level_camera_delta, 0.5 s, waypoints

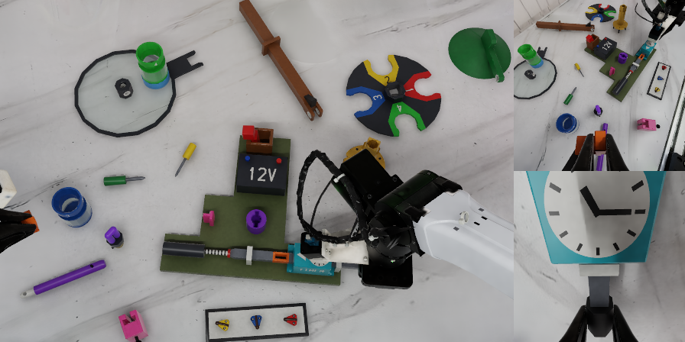R 186 819 214, 4 100 0, 8 0 100, 22. L -268 630 208, 66 62 42, 54 0 -84, 9. Camera 853, 1 91 41, 100 -1 0

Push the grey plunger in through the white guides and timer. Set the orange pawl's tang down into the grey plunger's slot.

R492502501500500499497 L500500500500500500491
